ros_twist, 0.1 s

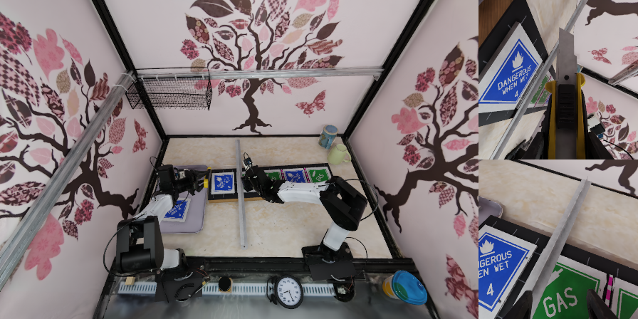R 359 -15 110, 78 28 -56, 36 -93 2, 54. L 343 180 157, 49 -80 -34, 45 -10 89, 40. Camera -148 54 902, 61 -4 -79, -10 -99 -3

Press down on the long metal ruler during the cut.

right_twist: {linear: {x: 0.000, y: 0.000, z: 0.000}, angular: {x: 0.00, y: 0.00, z: 0.00}}
right_gripper: {position: 0.055}
left_twist: {linear: {x: 0.001, y: 0.000, z: 0.011}, angular: {x: 0.00, y: 0.00, z: 0.00}}
left_gripper: {position: 0.000}
